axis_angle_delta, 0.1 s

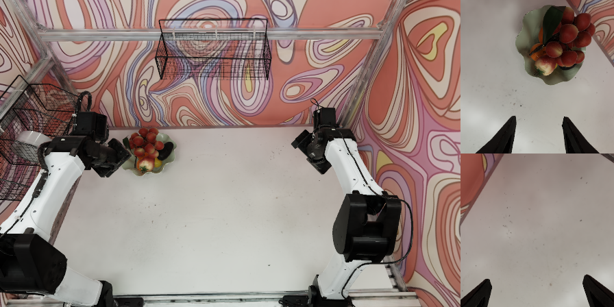R 437 -325 179, 48 -2 -88, -65 -68 -34, 95. L 386 290 227, 50 -2 -86, 60 -72 36, 50. Camera -114 -57 883, 63 0 -78, -1 -100 -1

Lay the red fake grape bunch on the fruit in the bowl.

right position: 0.0 0.0 0.0; rotation: -0.20 0.58 0.79 0.1
left position: 0.2 -0.3 -0.8; rotation: 0.04 0.77 -0.63 1.1; gripper: 5.1
